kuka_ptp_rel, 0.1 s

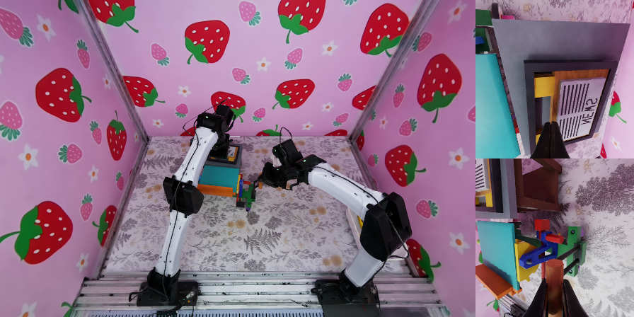R joints 32 99 81 -39 -16 47, 360 -32 169, 33 53 -78, -9 -81 -58, 15. L joints -22 140 158 -90 -4 -103, 479 128 187, 28 -3 -96, 95 -13 28, 0. Camera -122 61 885, 64 0 -77, -1 -100 -1

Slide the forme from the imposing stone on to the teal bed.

R: GRIP(0.0)
L: PTP_REL {A1 -0.01, A2 -0.05, A3 -0.18, A4 0.08, A5 0.00, A6 -0.01}
